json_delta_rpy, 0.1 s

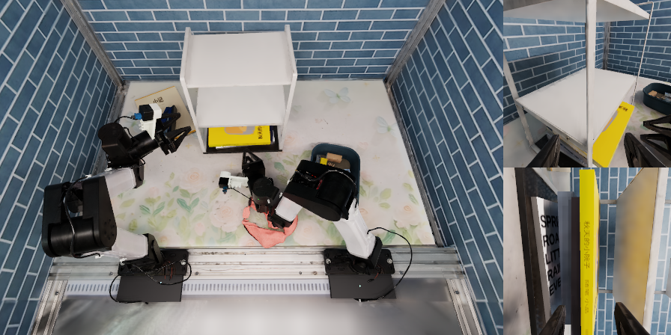R 326 25 90, 96 29 -4, 4 2 100, 43. L 361 215 225, 59 -81 -1, -81 -59 1, 60. Camera -110 9 845, 46 0 -89, -1 -100 0

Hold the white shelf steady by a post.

{"right": {"position": {"x": 8.6, "y": 3.0, "z": -0.3}}, "left": {"position": {"x": 4.6, "y": -6.8, "z": 0.2}, "rotation": {"roll": 0.0, "pitch": -0.1, "yaw": -1.2}}}
